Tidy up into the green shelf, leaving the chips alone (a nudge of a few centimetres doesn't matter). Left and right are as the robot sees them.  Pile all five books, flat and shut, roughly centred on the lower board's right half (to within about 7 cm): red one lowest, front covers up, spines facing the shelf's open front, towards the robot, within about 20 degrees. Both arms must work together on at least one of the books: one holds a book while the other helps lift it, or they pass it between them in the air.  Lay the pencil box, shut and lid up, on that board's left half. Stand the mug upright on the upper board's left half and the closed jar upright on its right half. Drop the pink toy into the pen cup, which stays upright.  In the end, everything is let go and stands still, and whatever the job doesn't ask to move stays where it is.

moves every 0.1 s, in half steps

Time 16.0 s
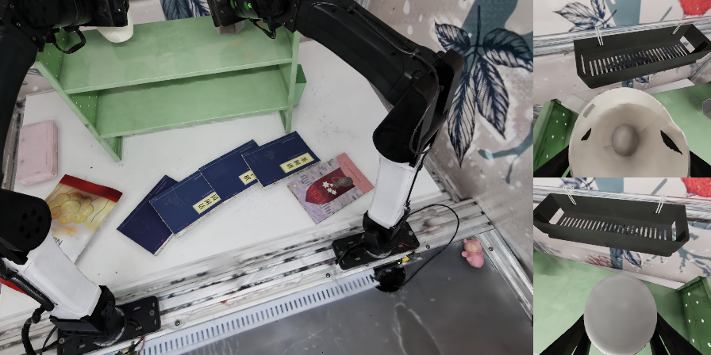C561 R482588405457546577587499550059 L427583393500548588600500499082

R506486492 L499504494
R506488492 L499502496
R505492495
hold
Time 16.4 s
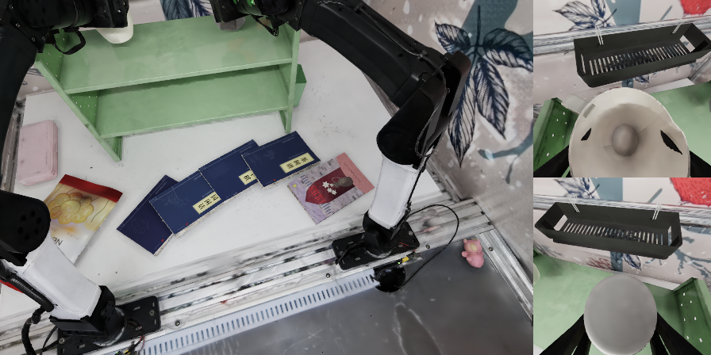C561 R483584404456544578587499550059 L427583393500548588600500500082

R498510500
R496516501
R496516501
R496516501
R496514501
R498514502
R498514502
R498514502
R498512500
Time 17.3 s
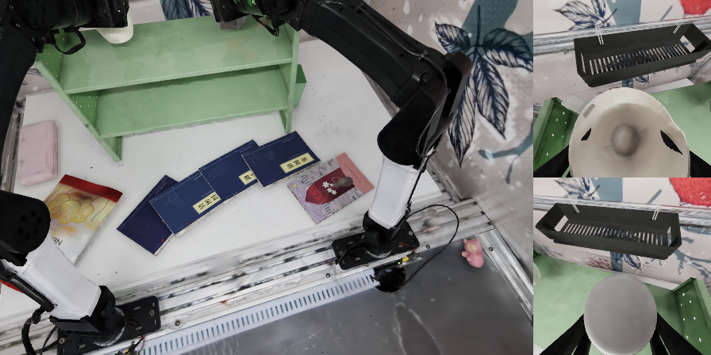C561 R483585404456544578587499550059 L427583393500548588600500500082

R498510502
R498510502
R498508502
R498508500
R498516500 L500508500
R498526500 L500516500
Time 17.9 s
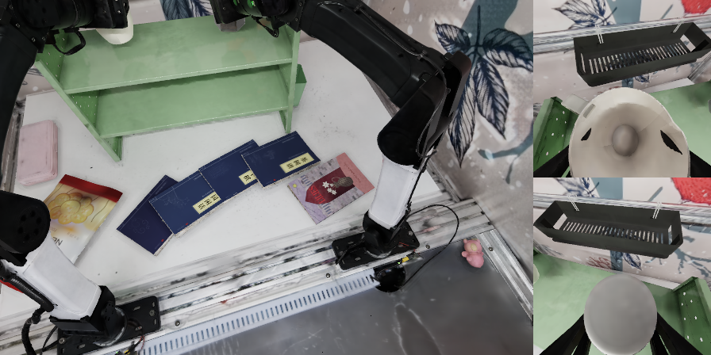C561 R483587404456545578587499550059 L427584392500549587600500500082

R498534502 L500530500
R500528502 L499532504
R500510500505500505490 L499528506
R502494500508500508490 L500518508508500500490
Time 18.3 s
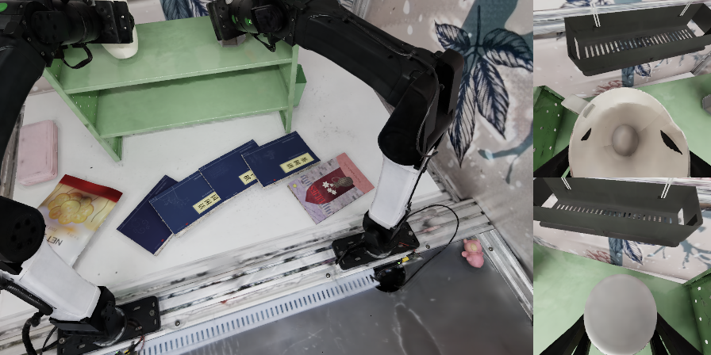C561 R482595404457548577587498550059 L427592391500552585600500500082

R505496495506500507490 L500508508508500500490
R507500494 L500502510510500500490
R509500494 L500496508508500500490
R507500494 L500496508506500501490
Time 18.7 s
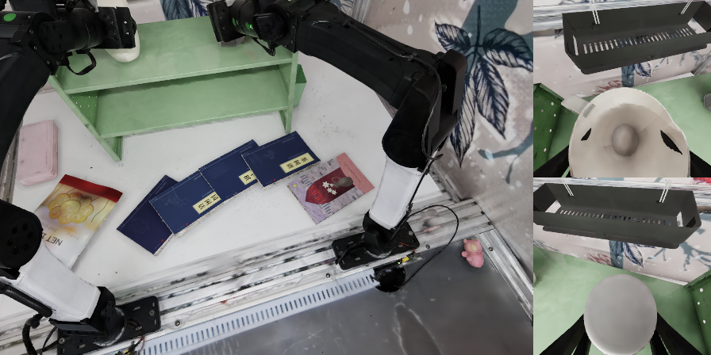C561 R482595405456544578587499550059 L427593392500551586600500500082

R508500492 L499496506
R508500492 L499496506
R508500492 L499496506
R510500491 L499496506
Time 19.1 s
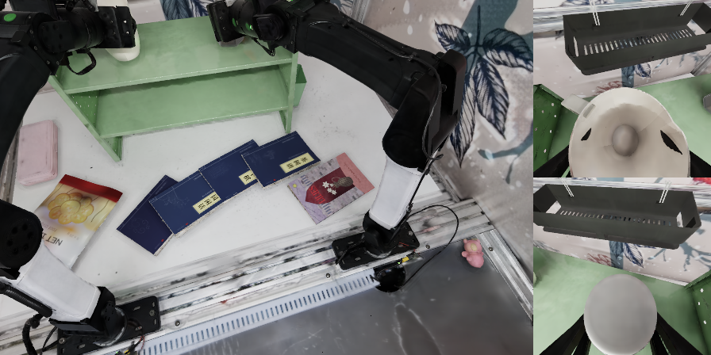C561 R482595405456544578587499550059 L427593392500550587600500500082

R508500492 L499498504
R508500492
R507500494
R505500497
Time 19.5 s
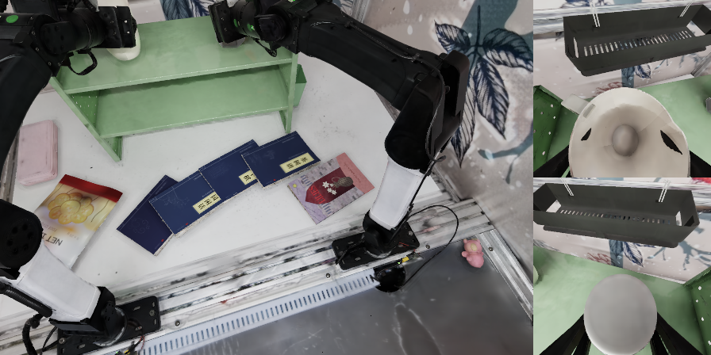C561 R483595404456544578587499550059 L427593392500549587600500500082

hold
hold
hold
hold
R500500500500500500526 L500498500500500500514
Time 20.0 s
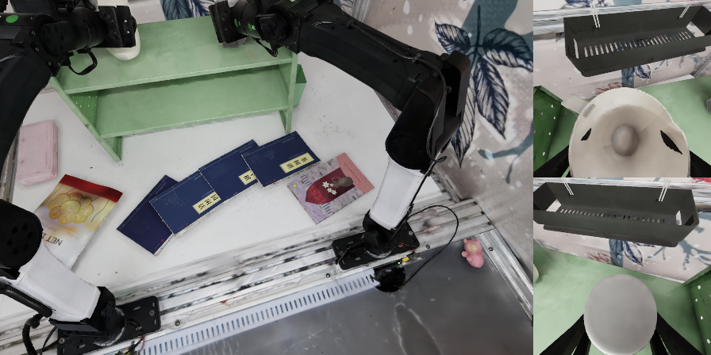C561 R483595404456545578587499550061 L427593392500549587600500500082

R500500500500500500526 L500500500500500500511
R500500500500500500520 L500500500500500500509
R498506502
R497510503 L500506500
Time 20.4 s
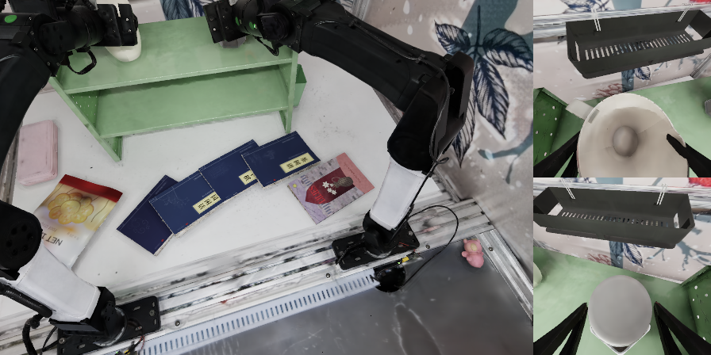C561 R483594403455544578587500550083 L427592392500548588600500500091

R497510503 L500508500
R506506488 L500502482
R513500475 L500496465
R532492441 L500486428
R549478417 L500476400
R561476390 L501480370
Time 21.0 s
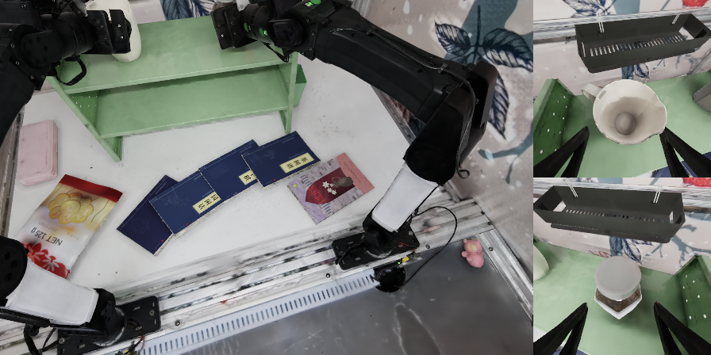C561 R489592395455544578586500551083 L426588381500546589600500500091

R567480380 L500488356
R577500370 L512514362493500495500
R585518368495506495500 L527536375490502492500
R596532382492510492500 L571574435486504476493
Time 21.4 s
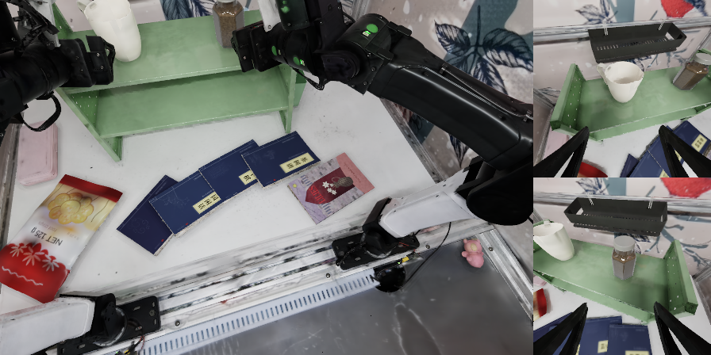C561 R500587373452541577585501553083 L428585358503543590600497498090

R605540400490512490500 L606602488485504462493
R604586470475530487500 L640624530483504451488
R596634527459542483500 L656630545483502442492
R595676565443554482500 L666620534486498438488
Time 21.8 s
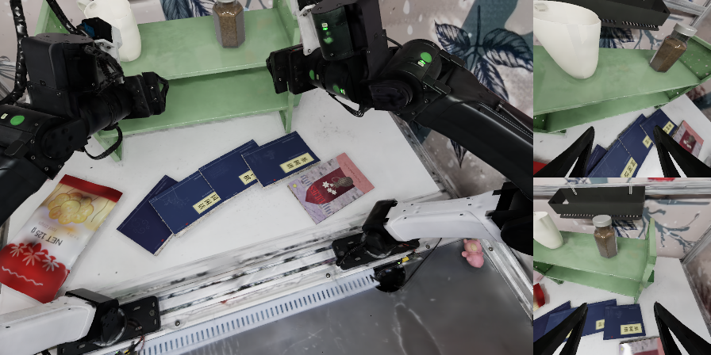C561 R517594367463548580592504540083 L451604358519551584597476493075

R598694570433558484500 L668608519487496433492
R605694548429560494500 L667602495487494433489
R613680530431562503500 L664600481484494432493
R620670505433568511500 L657604458479492433489
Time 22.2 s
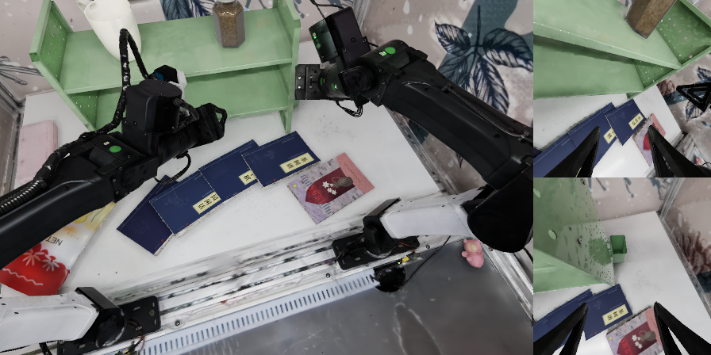C561 R536622378492574567600508503083 L479623354537551578585448494061

R623668491429572514500 L651606443475494434492
R625666463429576520500 L640604419471494437489
R627662444427582523500 L630604403467494438493
R617650418428586527500 L612598386464494441500
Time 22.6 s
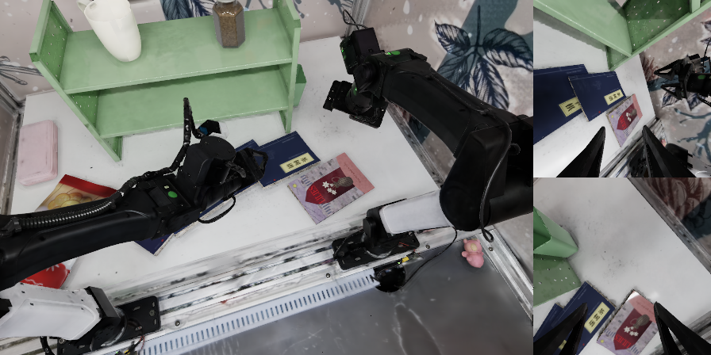C561 R559646376508592540590510457083 L502641338553550568568426502049

R605638402429588531500 L598596379462492441500
R577618396437582531500 L575586380461492447500
R557600397443574529500 L562578383460492452500
R526588418456552522500 L540566405466492459500
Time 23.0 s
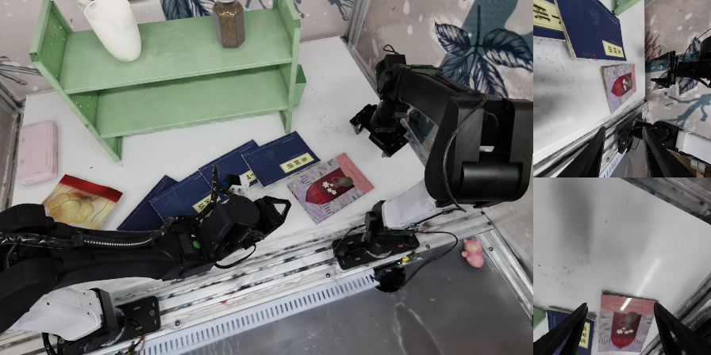C561 R574662365505599512562506421083 L515655316566549557549415517049

R510584434465534516500 L527562422470492466500
R498580453476518510500 L514562454478490476500
R495572470485510505500 L509564475486492485500
R496556480491506504500 L505560493494492491500
